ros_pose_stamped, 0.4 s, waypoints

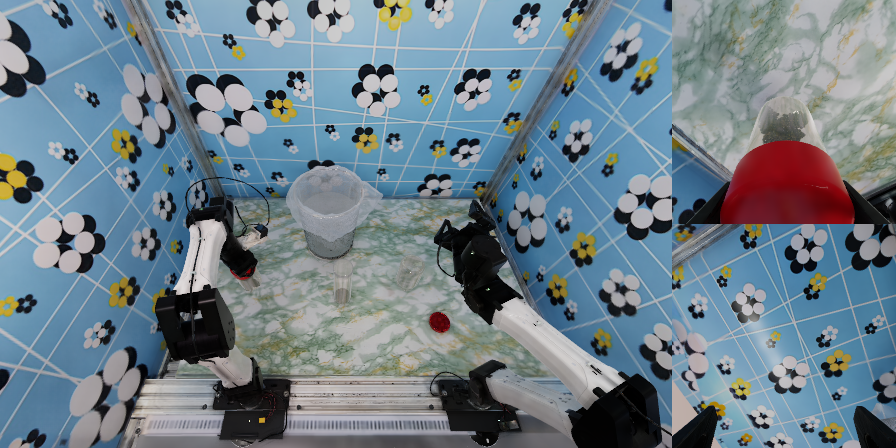R 365 -252 332, 98 -19 1, 9 44 -89, 92. L 305 357 170, 9 -3 -100, -63 -77 -4, 69. Camera -118 77 881, 64 0 -77, 0 -100 0
right_pose: {position: {x: 0.3654, y: -0.2520, z: 0.3324}, orientation: {x: -0.312, y: 0.632, z: -0.427, w: 0.567}}
right_gripper: {position: 0.0921}
left_pose: {position: {x: 0.3049, y: 0.3572, z: 0.1703}, orientation: {x: -0.940, y: 0.337, z: -0.047, w: 0.003}}
left_gripper: {position: 0.0687}

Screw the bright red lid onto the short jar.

right_pose: {position: {x: 0.3641, y: -0.2555, z: 0.3281}, orientation: {x: -0.311, y: 0.636, z: -0.432, w: 0.559}}
right_gripper: {position: 0.0924}
left_pose: {position: {x: 0.2945, y: 0.3692, z: 0.1385}, orientation: {x: -0.942, y: 0.335, z: -0.001, w: 0.002}}
left_gripper: {position: 0.0278}
